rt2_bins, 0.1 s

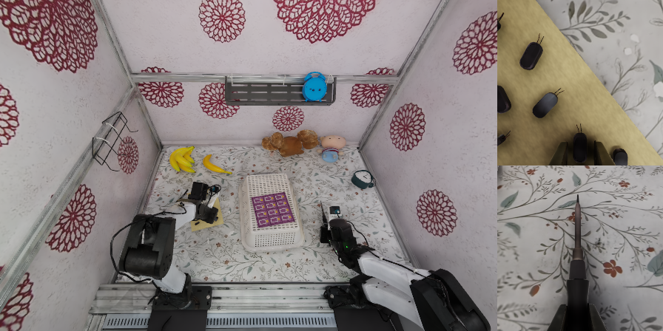R 259 -259 26, 76 -2 -65, -3 -100 0, 15. L 319 241 18, 37 -17 -92, -40 -91 0, 21. Camera -126 81 886, 64 -1 -77, -1 -100 1

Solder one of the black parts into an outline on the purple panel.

0 128 128 128 128 128 128 255 128 128 128 128 128 128 199
